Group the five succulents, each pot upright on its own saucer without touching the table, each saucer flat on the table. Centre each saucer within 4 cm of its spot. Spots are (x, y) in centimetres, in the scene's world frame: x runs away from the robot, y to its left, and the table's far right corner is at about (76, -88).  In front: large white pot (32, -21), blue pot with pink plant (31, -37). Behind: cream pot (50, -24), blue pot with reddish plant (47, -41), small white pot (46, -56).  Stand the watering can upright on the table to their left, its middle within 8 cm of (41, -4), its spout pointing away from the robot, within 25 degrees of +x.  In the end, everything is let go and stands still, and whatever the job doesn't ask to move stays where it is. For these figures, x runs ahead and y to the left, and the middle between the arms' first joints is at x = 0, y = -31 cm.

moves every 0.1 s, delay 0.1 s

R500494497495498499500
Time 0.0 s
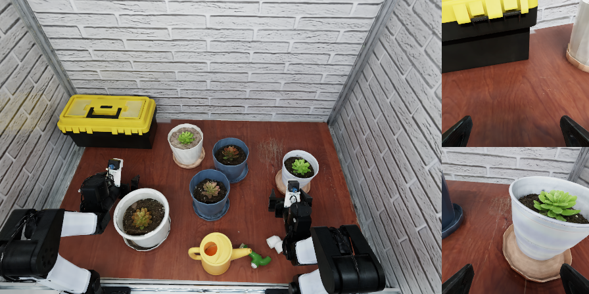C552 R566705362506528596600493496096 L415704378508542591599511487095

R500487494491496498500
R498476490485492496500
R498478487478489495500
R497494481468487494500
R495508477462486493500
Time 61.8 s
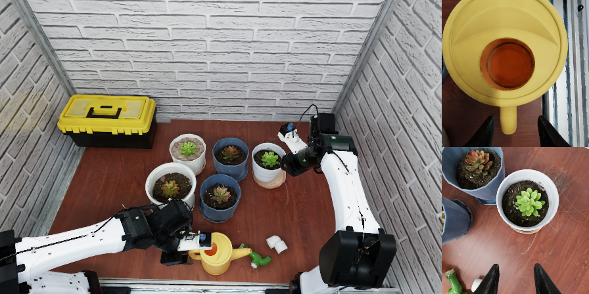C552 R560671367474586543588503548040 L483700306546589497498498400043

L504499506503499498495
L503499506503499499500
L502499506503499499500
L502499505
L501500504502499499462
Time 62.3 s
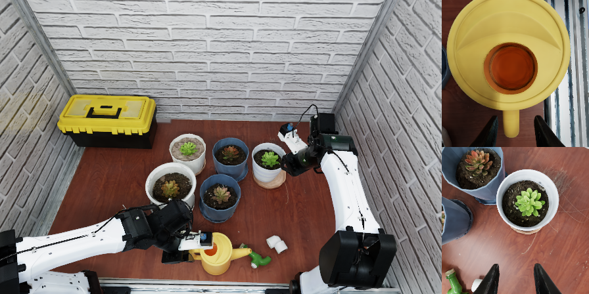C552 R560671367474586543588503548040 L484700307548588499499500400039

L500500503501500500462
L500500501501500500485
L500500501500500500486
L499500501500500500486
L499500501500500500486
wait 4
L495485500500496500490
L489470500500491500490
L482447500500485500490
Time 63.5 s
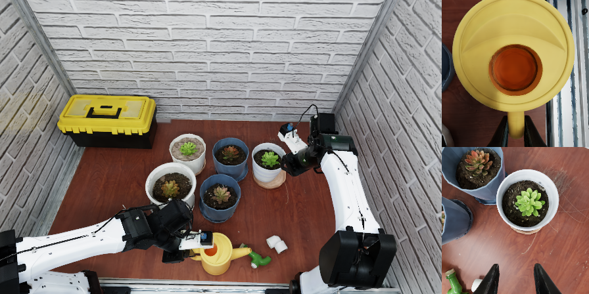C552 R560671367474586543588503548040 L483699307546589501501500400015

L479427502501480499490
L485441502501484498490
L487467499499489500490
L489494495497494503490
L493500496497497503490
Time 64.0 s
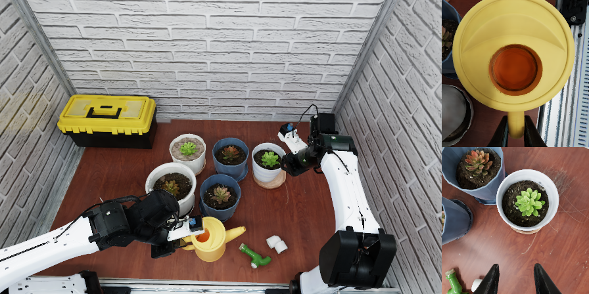C552 R560671367474586543588503548040 L478681309547587510518502402015

L498497497
L500495498
L501495499
L502494500
L503494501
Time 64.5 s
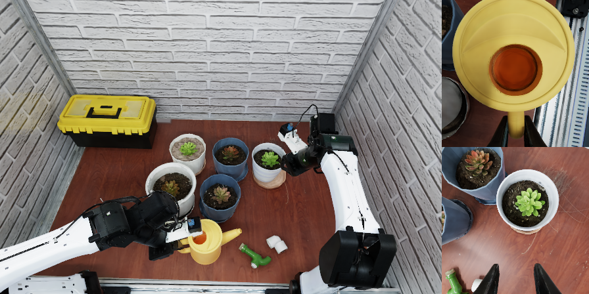C552 R560671367474586543588503548040 L476682308545589509519500402015

L503494501
L502495501
L501497500
L501498500
L501498500
L501498500
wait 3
L492477501500493500490
L483454502500486500490
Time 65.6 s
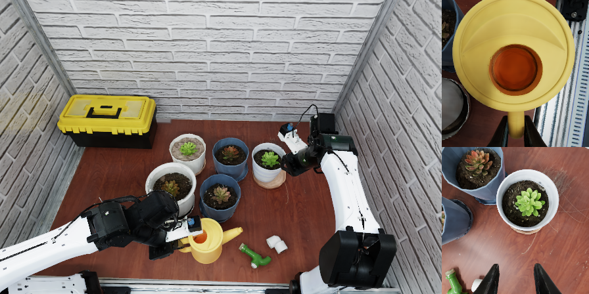C552 R560671367474586543588503548040 L477680308546588510520501402015

L471439508500478500490
L460441513499474501490
L452467518497474505490
L451488523495476508490
L454499525494479509490
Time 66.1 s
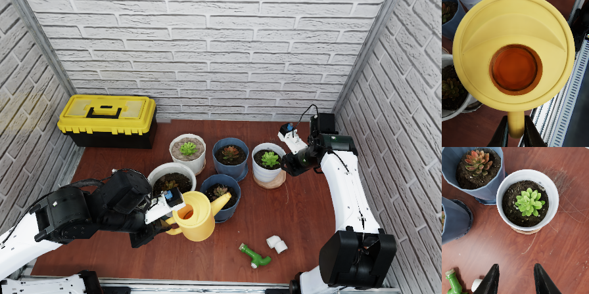C552 R560671367474586543588503548040 L467654314549584526545501411015

L467502517495486508490
L471503519496488506490
L471507524496489505490
L467509531497488504490
L475507524497492503490
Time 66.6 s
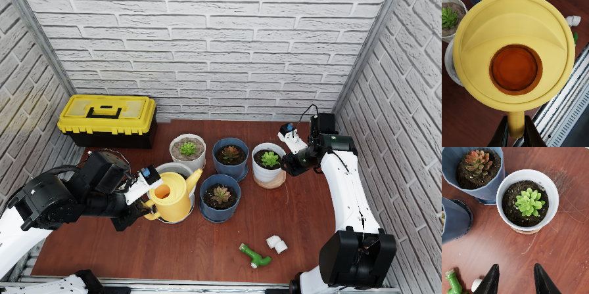C552 R560671367474586543588503548040 L454653323539586533563501422015

L479506522498494502490
L478505524497494502490
L473506530497491501490
L478506525497493501490
L479506524498494501490
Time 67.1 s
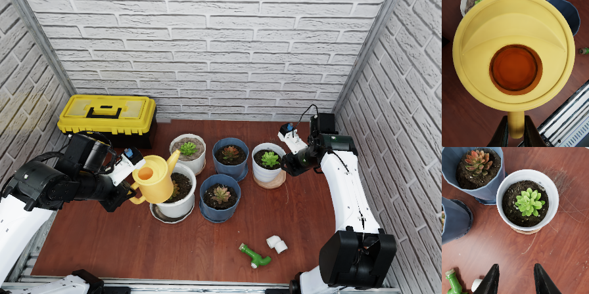C552 R560671367474586543588503548040 L443653334531587538575502434015

L479505526498493500490
L474504532498491500490
L478505528499493500490
L479507528499493500490
L478509529500491499490
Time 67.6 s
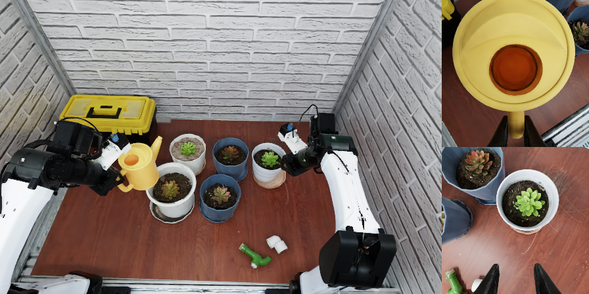C552 R560671367474586543588503548040 L433654344525588541583502445015

L473510535500488499490
L480509530500491499490
L482517528500489499490
L482525526500487499490
L479532526500484500490
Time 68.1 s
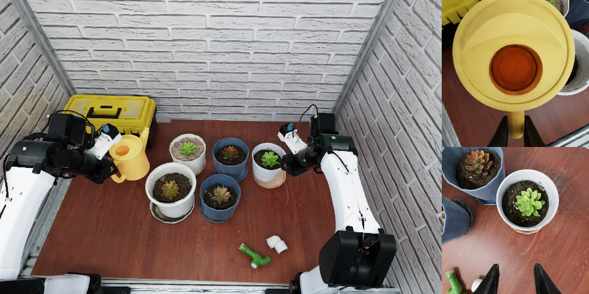C552 R560671367474586543588503548040 L425657353520588544590501456015

L482544521498482500490
L486548518499482500490
L488552515500481500490
L490536512502485501490
L492532511504485501490
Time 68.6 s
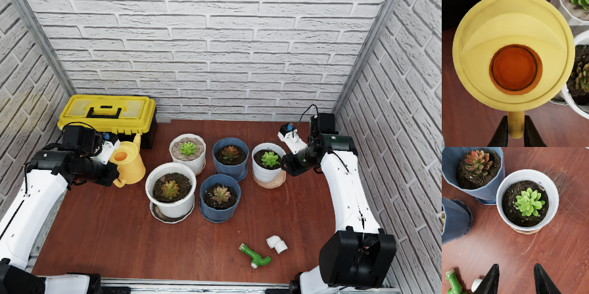C552 R560671367474586543588503548040 L420675358510590543597500477015

L495532510505485501490
L496541507503485501490
L495537505502486501490
L494531507503487501490
L494526507503489501490
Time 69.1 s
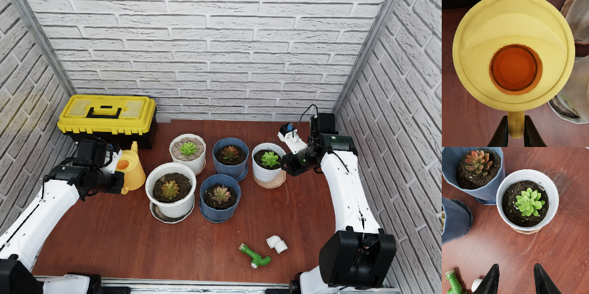C552 R560671367474586543588503548040 L420687359505589545599500489015

L495525506502491501490
L495524504501492501490
L495520503501494501490
L496521502500495501490
L496520501499497502490
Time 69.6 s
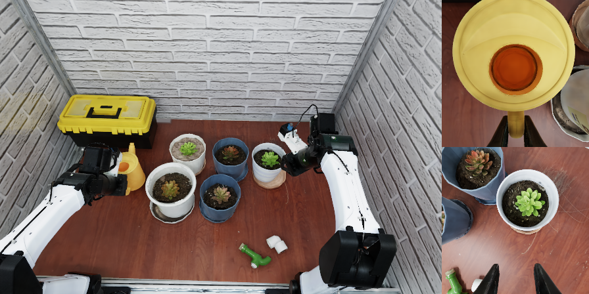C552 R560671367474586543588503548040 L419692360502587549600499498015

L496521500498497502490
L496522499498498502490
L496523498498498502490
L496523497497498502490
L496519498497498502490
